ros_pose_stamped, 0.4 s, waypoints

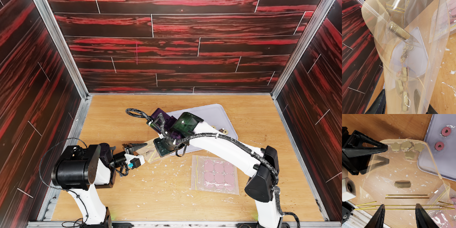R 261 78 200, 25 25 -94, 49 -86 -10, 40. L 310 164 107, 47 -88 -10, -61 -24 -76, 36. Camera -126 52 899, 63 0 -78, 0 -100 0
right_pose: {position: {x: 0.2612, y: 0.0776, z: 0.1997}, orientation: {x: -0.953, y: -0.244, z: -0.153, w: 0.091}}
right_gripper: {position: 0.0403}
left_pose: {position: {x: 0.3097, y: 0.1640, z: 0.1072}, orientation: {x: 0.419, y: -0.610, z: 0.669, w: 0.071}}
left_gripper: {position: 0.0364}

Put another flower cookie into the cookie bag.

right_pose: {position: {x: 0.2685, y: 0.0780, z: 0.1867}, orientation: {x: -0.956, y: -0.240, z: -0.144, w: 0.084}}
right_gripper: {position: 0.0444}
left_pose: {position: {x: 0.3099, y: 0.1634, z: 0.1064}, orientation: {x: 0.420, y: -0.610, z: 0.669, w: 0.065}}
left_gripper: {position: 0.0322}
